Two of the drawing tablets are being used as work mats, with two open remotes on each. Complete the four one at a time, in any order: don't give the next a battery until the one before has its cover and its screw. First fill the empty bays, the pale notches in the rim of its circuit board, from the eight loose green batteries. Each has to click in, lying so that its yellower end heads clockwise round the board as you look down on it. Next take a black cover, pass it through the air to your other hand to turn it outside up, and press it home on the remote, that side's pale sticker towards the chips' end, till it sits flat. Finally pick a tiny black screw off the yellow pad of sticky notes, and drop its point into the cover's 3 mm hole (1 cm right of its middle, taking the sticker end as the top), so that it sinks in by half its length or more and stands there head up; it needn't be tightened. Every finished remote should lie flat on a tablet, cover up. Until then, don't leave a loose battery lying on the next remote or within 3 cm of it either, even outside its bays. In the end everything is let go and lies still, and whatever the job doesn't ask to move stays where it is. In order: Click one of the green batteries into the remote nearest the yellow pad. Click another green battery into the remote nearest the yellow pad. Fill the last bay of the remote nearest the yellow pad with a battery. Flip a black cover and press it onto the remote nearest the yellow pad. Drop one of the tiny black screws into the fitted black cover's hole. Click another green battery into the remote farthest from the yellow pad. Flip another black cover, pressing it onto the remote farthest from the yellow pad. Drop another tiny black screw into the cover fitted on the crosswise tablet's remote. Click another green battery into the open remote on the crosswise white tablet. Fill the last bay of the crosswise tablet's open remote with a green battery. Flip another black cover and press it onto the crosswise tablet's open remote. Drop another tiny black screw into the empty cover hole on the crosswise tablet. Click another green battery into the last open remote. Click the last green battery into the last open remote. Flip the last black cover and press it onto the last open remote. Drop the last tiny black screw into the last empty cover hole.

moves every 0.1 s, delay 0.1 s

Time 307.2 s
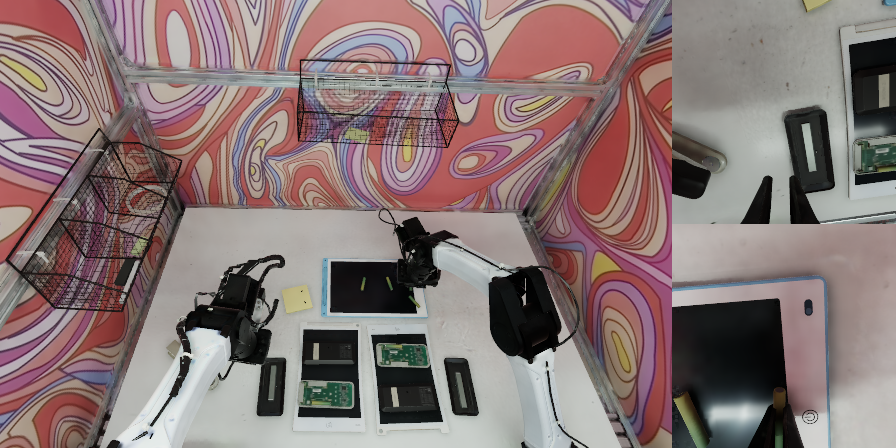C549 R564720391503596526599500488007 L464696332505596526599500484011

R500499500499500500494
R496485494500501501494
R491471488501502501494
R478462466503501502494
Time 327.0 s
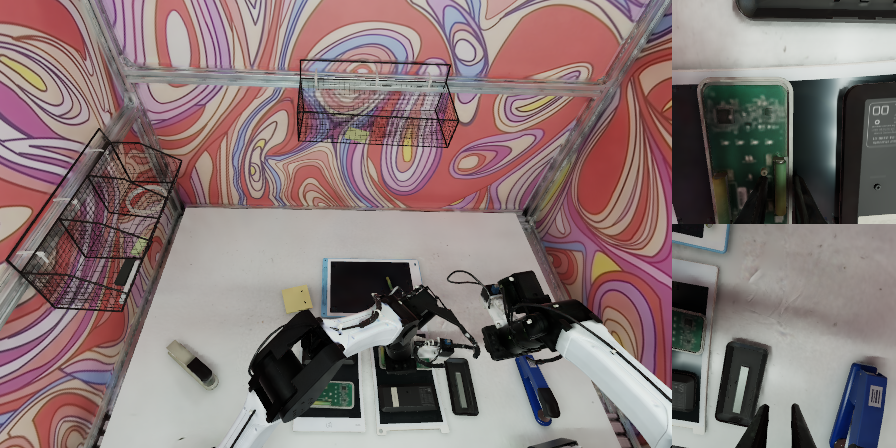C549 R596696335496597525599500517018 L550719334526596498497498400017

L498485500503500498500
L498477500504500497500
L498470500505500495500
L508455504504494480540
L516446507502489466540
R492507491499509503540 L507436510499486455540
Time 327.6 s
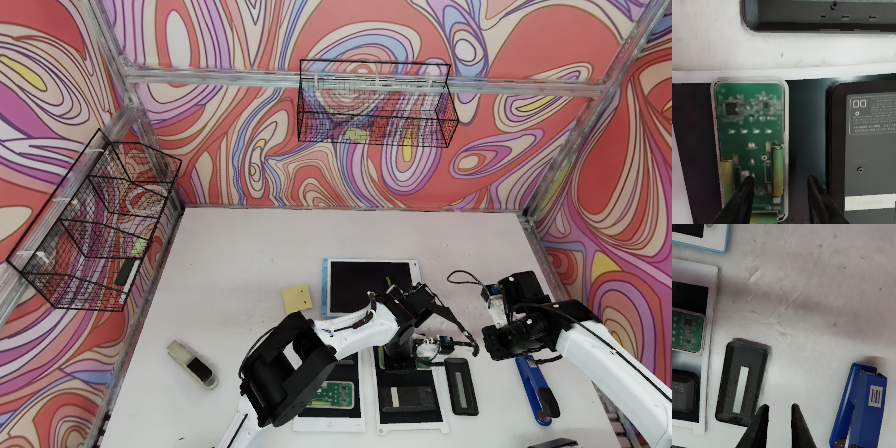C549 R596696335496597525599500517018 L549714333533594499499499400046

R483513483497517506540 L499427514499484448523
R471527468494518507538 L488423514500487445514
R465538457493517507518 L485419513502490443500
R469540459493513506509 L484420511505496445500
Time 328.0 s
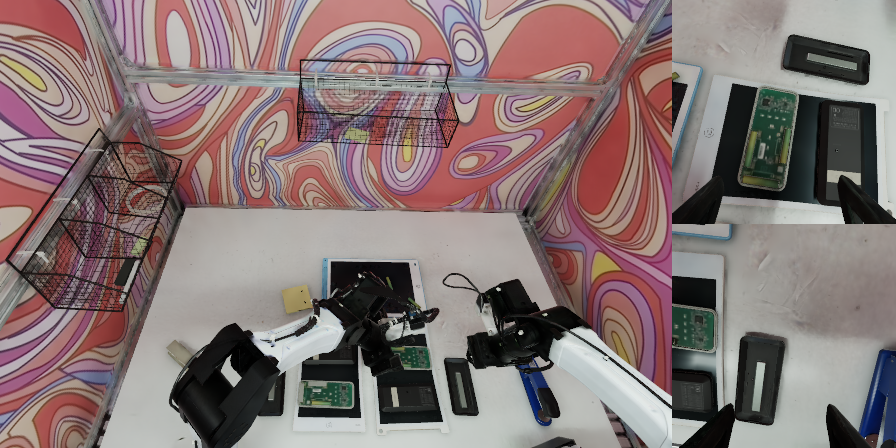C549 R590700329494598521600504507069 L541700336568573505516491402079

R475538467495512505500 L482421508508501448500
R485529482497510504500 L481425506512506452500
R490523489499508503500 L478428503515509457500
R496515496500506502500 L478435501517511464500
